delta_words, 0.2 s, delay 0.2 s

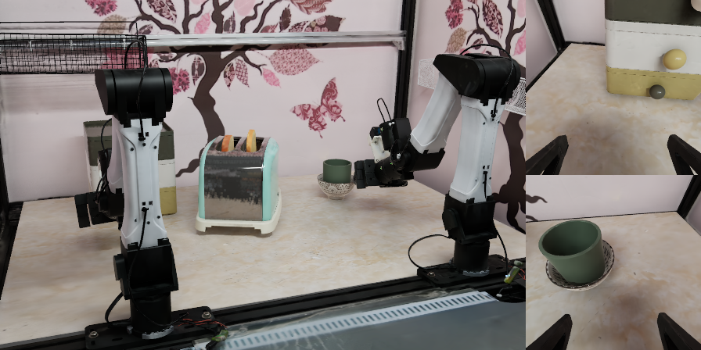R 275 408 1351, -21 46 86, 97 2 23, 82. L -329 407 1128, -38 38 85, 91 -3 42, 94. Camera 488, 0 28 96, 100 0 0

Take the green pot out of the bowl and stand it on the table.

R left 7 up 45 away 20 tipnear 18 ccw 6 tipright 7 close 33
